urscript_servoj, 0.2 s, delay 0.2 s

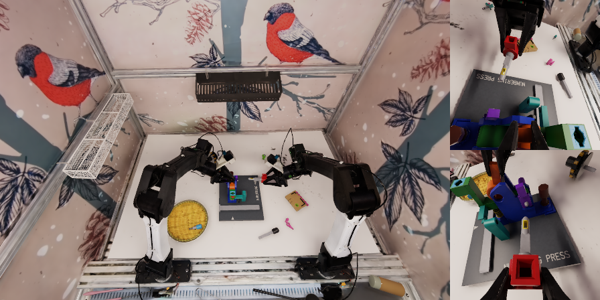R joints 7 110 69 -38 -57 -60, 346 -121 99, -1 85 -53, 95 -15 -26, 30. L joints -19 113 80 -44 60 52, 331 36 138, -17 -86 -49, -94 0 34, 14. Camera -119 63 883, 64 0 -77, -2 -100 -1
servoj([0.1214, 1.9222, 1.2030, -0.6613, -0.9938, -1.0547]) # right
rq_move(170) # right
servoj([-0.3396, 1.9761, 1.4049, -0.7601, 1.0482, 0.9045]) # left
rq_move(215) # left

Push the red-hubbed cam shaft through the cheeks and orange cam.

servoj([0.1880, 1.9997, 1.2785, -0.8505, -1.0758, -1.1874]) # right
rq_move(255) # right
rq_move(225) # left
